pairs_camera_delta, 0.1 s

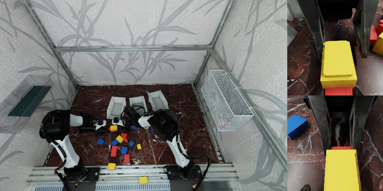R -194 246 912, -85 44 30, -15 -73 66, 50. L -255 250 918, 91 17 37, 12 77 -63, 31. Camera 886, -1 -63 -78

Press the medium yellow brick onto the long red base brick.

R: position x=+1 y=-21 z=-12 rotation rx=+2.0 ry=-2.0 rz=+1.6 grip=+1 | L: position x=+0 y=+0 z=+0 rotation rx=+0.0 ry=+0.1 rz=+0.1 grip=-31
